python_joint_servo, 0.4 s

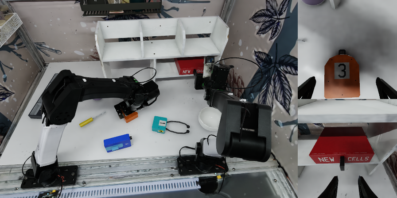R joints -15 68 30 14 -14 -5, 367 -364 166, 92 0 -38, 0 -100 0, 33. L joints -59 122 93 -57 -30 -88, 283 -10 54, 44 22 -87, 49 -87 3, 99. Camera -227 -69 712, 65 -5 -76, -8 -100 -1
right.servo_j([-0.261, 1.182, 0.531, 0.251, -0.240, -0.088])
right.gripper.move(0.033)
left.servo_j([-1.037, 2.126, 1.616, -1.001, -0.515, -1.533])
left.gripper.move(0.099)

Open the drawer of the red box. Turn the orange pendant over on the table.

right.servo_j([-0.261, 1.182, 0.531, 0.247, -0.240, -0.088])
right.gripper.move(0.032)
left.servo_j([-1.041, 2.137, 1.629, -1.050, -0.514, -1.539])
